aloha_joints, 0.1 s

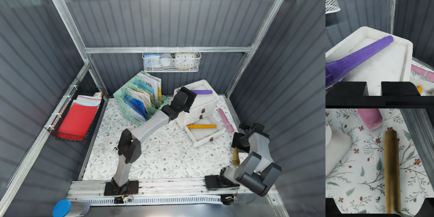R joints -41 73 46 -50 -8 -13, 163 -427 72, 27 -6 -96, -43 -90 -7, 47. L joints -48 119 111 -12 0 1, 414 -148 254, 64 -69 -34, -74 -68 -1, 0. Camera -107 54 899, 62 -3 -79, -6 -100 -1
[-0.831, 2.076, 1.939, -0.215, -0.008, 0.012, 0.00, -0.707, 1.267, 0.808, -0.869, -0.134, -0.235, 0.64]

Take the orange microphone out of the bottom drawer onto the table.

[-0.830, 2.092, 1.903, -0.232, -0.009, 0.001, 0.00, -0.500, 1.298, 0.924, -0.863, -0.081, 0.322, 0.63]
